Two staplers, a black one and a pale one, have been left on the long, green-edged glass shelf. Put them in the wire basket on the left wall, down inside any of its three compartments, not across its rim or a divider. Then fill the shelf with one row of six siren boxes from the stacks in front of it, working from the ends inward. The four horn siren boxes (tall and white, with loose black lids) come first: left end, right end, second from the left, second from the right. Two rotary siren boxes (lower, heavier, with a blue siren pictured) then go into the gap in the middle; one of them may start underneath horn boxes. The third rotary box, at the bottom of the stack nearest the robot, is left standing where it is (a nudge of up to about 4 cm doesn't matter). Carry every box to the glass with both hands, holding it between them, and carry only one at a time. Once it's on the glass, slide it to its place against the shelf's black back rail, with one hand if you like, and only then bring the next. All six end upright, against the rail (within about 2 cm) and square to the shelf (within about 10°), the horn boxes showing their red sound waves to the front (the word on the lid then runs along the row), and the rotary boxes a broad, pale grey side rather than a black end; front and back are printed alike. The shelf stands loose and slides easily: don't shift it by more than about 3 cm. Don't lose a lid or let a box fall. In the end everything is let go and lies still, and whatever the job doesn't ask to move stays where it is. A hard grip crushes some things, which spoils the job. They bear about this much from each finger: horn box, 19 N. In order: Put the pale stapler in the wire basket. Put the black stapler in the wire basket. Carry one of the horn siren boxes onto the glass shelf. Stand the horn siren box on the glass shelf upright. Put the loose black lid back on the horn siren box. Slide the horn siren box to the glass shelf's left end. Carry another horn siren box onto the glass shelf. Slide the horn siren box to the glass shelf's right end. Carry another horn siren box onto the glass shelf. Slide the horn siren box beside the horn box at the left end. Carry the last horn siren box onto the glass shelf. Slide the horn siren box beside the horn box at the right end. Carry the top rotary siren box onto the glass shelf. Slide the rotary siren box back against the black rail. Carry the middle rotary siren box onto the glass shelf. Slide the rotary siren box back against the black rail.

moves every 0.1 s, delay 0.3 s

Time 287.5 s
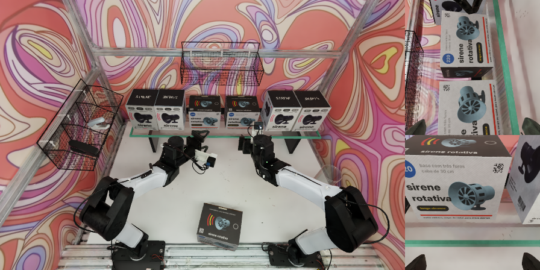C549 R560665394501530595600499499085 L509661384570514570495599485084

hold
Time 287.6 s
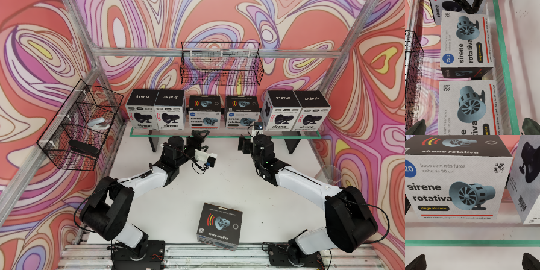C549 R559665394501530595600499500085 L509661384570514570495599485084

done
